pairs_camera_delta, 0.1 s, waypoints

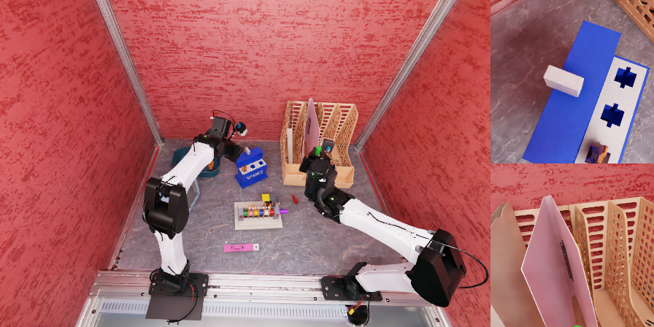R 261 -43 754, 29 -70 65, 95 27 -13, 19. L -32 -49 892, 41 6 91, 78 49 -39, 9. Camera 872, 2 -63 -77

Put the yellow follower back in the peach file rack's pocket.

R: position x=+9 y=+1 z=+27 rotation rx=-4.5 ry=-5.0 rz=+6.2 grip=-13 | L: position x=+0 y=+2 z=+0 rotation rx=-0.2 ry=+0.0 rz=+0.1 grip=-1
